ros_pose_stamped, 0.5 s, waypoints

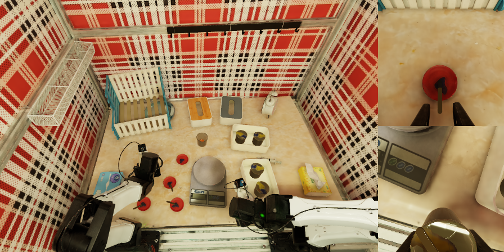R 99 -108 81, 37 15 -91, 34 -94 -2, 52. L 303 283 58, 73 19 -66, 25 -97 0, 25. Camera -128 67 885, 62 3 -79, 1 -100 -3
right_pose: {position: {x: 0.0993, y: -0.1081, z: 0.0806}, orientation: {x: -0.965, y: -0.164, z: -0.201, w: 0.046}}
right_gripper: {position: 0.0523}
left_pose: {position: {x: 0.3026, y: 0.2834, z: 0.0576}, orientation: {x: -0.903, y: -0.113, z: -0.411, w: 0.053}}
left_gripper: {position: 0.0248}

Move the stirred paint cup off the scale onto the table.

right_pose: {position: {x: 0.0989, y: -0.1164, z: 0.0504}, orientation: {x: -0.964, y: -0.165, z: -0.209, w: 0.030}}
right_gripper: {position: 0.0472}
left_pose: {position: {x: 0.3027, y: 0.2835, z: 0.0576}, orientation: {x: -0.903, y: -0.113, z: -0.411, w: 0.053}}
left_gripper: {position: 0.0251}
